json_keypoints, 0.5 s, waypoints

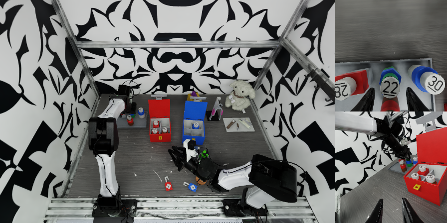R 216 38 176, 65 76 0, 72 -61 -35, 25. L 535 296 83, 47 -2 -88, -3 -100 0, 45. Camera -128 72 892, 63 -1 -78, -1 -100 1
{"right": {"points": [138.8, -53.4, 175.7, 200.2, 51.9, 183.7, 232.6, 24.4, 168.0]}, "left": {"points": [478.3, 298.4, 188.9, 533.6, 264.2, 83.0, 535.8, 328.7, 83.0]}}

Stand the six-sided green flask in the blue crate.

{"right": {"points": [138.8, -53.5, 175.7, 200.3, 51.8, 183.8, 232.6, 24.4, 168.1]}, "left": {"points": [487.4, 298.2, 179.7, 545.5, 263.8, 75.3, 547.7, 328.7, 75.4]}}
